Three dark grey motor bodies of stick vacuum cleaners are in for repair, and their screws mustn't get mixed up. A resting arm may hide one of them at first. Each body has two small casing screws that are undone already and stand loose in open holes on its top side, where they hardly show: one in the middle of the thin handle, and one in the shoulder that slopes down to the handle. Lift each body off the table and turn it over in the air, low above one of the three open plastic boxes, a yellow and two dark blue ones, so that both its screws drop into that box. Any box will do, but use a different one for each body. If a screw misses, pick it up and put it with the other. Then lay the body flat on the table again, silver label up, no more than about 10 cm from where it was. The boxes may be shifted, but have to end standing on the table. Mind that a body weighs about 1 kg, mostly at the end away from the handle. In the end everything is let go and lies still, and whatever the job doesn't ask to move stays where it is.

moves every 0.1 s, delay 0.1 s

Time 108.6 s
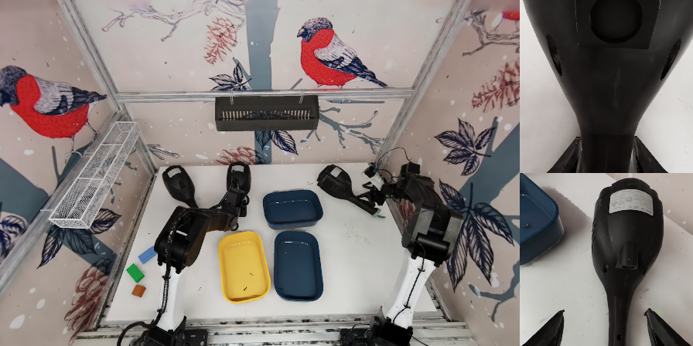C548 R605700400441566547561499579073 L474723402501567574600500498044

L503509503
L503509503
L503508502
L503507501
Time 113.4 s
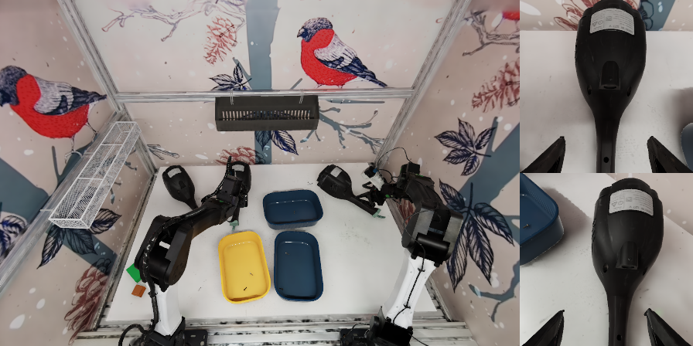C548 R605700400441566547561499579073 L474701399502566575600499499073

hold
hold
hold
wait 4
L500502499
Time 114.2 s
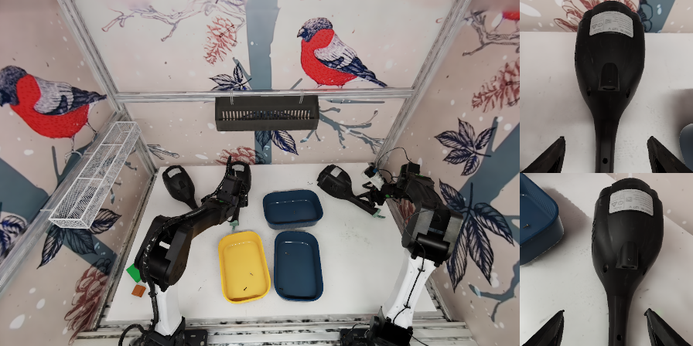C548 R605700400441566547561499579073 L474701399502566576600498499073

L499502499
L499502499
L499502499
L499502499
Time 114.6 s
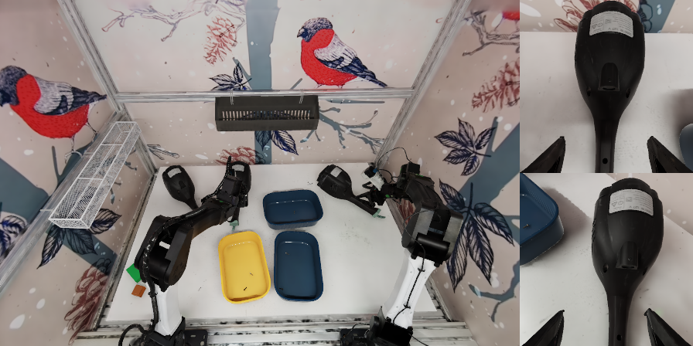C548 R605700400441566547561499579073 L474701399502565576600498499073

done
